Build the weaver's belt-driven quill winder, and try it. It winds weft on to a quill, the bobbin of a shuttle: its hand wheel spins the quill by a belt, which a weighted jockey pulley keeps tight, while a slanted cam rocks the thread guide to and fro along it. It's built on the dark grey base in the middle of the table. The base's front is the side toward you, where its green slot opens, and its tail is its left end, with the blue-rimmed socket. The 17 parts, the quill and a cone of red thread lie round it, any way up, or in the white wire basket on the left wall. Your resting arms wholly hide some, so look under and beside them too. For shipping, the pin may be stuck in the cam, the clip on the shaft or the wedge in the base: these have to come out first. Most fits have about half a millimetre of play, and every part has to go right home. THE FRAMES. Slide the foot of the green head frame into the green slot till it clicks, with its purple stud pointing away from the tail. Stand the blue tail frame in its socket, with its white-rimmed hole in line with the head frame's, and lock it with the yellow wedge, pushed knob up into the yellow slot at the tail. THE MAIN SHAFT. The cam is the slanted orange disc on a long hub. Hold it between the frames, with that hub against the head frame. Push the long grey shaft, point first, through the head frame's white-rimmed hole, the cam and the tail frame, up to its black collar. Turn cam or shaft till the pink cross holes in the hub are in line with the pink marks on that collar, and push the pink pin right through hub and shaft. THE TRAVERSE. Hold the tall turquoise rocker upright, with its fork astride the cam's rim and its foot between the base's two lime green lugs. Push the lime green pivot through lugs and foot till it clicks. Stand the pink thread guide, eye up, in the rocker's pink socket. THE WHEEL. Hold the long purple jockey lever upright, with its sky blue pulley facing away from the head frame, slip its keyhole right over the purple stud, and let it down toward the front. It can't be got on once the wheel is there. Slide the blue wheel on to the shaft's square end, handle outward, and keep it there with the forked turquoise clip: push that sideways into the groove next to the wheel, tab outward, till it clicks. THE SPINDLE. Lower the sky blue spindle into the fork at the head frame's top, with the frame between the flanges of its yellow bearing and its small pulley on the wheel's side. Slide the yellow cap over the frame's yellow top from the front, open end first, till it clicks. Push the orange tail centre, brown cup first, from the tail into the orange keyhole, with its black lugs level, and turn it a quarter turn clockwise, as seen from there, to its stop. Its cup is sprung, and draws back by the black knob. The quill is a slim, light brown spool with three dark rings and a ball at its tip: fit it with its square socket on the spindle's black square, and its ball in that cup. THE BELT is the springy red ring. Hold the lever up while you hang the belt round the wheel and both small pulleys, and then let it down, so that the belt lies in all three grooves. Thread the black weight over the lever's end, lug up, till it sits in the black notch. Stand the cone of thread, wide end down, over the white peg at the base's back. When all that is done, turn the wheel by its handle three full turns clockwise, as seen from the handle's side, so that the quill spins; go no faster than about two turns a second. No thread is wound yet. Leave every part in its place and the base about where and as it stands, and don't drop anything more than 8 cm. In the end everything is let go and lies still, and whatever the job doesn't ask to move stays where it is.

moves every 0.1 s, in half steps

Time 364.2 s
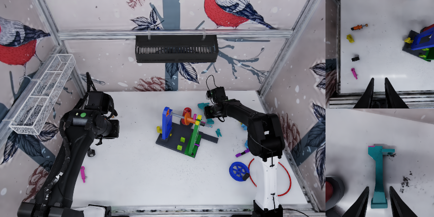C550 R565706418490585552598501518043 L448657351498591541600501502022

hold
hold
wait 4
R500512503497500500500
R499522508
R500530513
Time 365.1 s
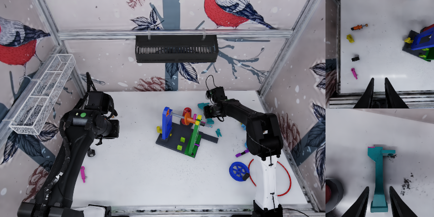C550 R565708419490585552598501518043 L448657351498591541600501502022

R501530512
R503522513497502500500
R505512516
R505508516
R505512509
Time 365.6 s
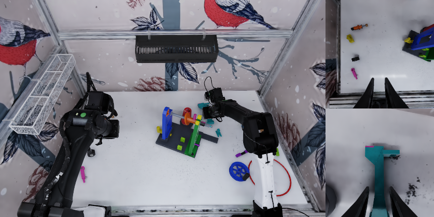C550 R565712421490586550598501518043 L448657351498591541600501502022

R505516509
R505514509
R505508509503502500468
R506502508503502500468
R505498506503502500483
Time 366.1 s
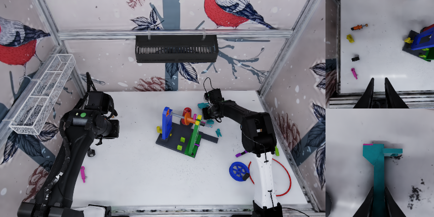C550 R565715421491586549598500518022 L448657351498591541600501502022

R505498506503500500491
R505498506503500500491
R505498506503500500491
R505498506
R505498506
R505498506
R501498504
hold
R501484502
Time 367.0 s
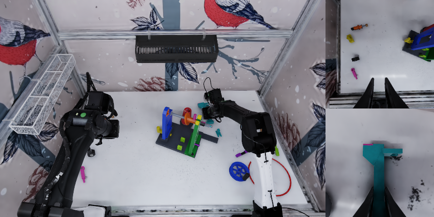C550 R565714422490586550598500518022 L448657351498591541600501502022

R501470502
R500448500
R502428499
R502424496
R503424490
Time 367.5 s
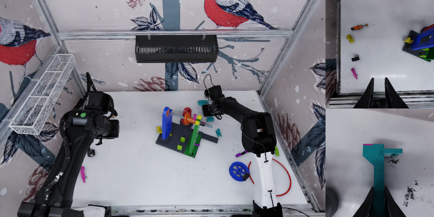C550 R564710423491586550598500518022 L448657351498591541600501502022

R503436488
R503444488
R503446490
R501444494
R500442497507500502490
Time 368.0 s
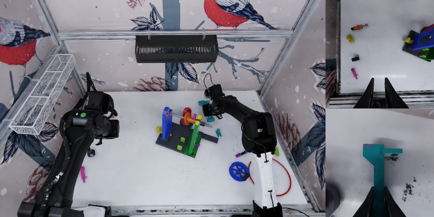C550 R565708422491588548598500518022 L448657351498591541600501502022

R500446500507500502490
R500458503507500502490
R500484503
R502506499
R502516496
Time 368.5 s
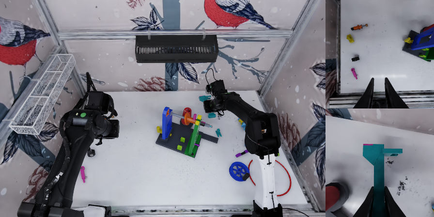C550 R565700422490585552598501518022 L448657351498591541600501502022

R500516497
R500514497
R500514497
R500514497
R500514497
R500514497
R499514498
R499514498
R487494493500496500490 L494486489499500498519
R474474489502494503490 L487472480499500496519
R458440482506488508490 L485448464500502487510
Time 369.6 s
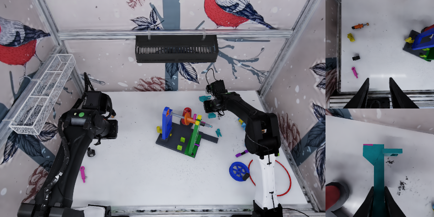C550 R564700422489585551598501518022 L446657350499592540600500503041

R445404474511484511490 L488424451503504480500
R428358459517478515490 L516418458508508461500
R417322451523476517490 L543420467512512443500
R412306439526472521490 L571438501514518423500
R414312427524472522490 L589448527517522411500
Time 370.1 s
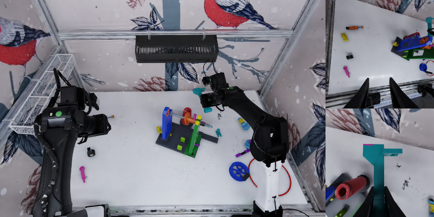C550 R552677416475578557595508531022 L447644348523586546596472504041

R415330416521470521490 L593452545520524411500
R413346410520470523490 L587452557523524415500
R401362404519468525490 L575462548518520431500
R388372404519468528490 L564468541516518445500
R376384404519466531490 L557478532515514463500
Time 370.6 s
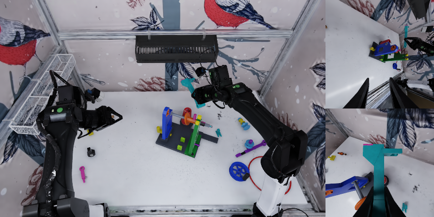C550 R534651400454566559585515550022 L458641356558565548577436493041

R365388407520466535490 L551488527512510476500
R361392405519466538490 L537490519508508484500
R361390405522466541490 L526484511507506490500
R365398400520466543490 L515482506507504492500
R368406397520466545490 L512486503505504494500
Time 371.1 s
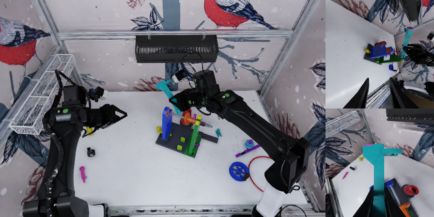C550 R506640382430552549568525569022 L462641359563560549573432490041

R373444403519470541490 L513488500504504495500
R377478413516472538490 L512488499504504495500
R390518426514478532490 L512490499504504495500
R403538436515482529490 L509492498
R423536448515486526490 L506496498
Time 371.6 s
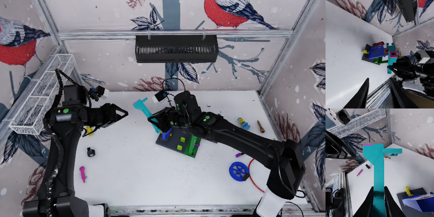C550 R485651364417542536551530581022 L463639359565558549571430488041

R434532457514490525490
R450516471514494522490
R460510478513498520490
R471490489511500517490
R479478499509502515490
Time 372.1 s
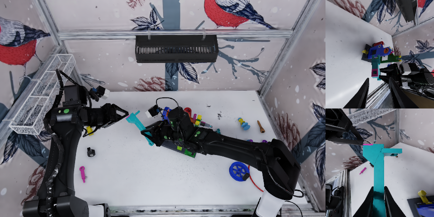C550 R479660357413537533545530584022 L464640359566558549570430488041

R485472504508502514490
R488476504507502512490
R490480503505502509490
R490484500503502508490
R493488500502502506490
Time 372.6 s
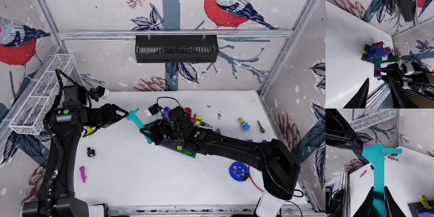C550 R478657358412533534544529585022 L464639359566557549570430487041

R494492499
R496498498
R497502500
R500504500
R500504500
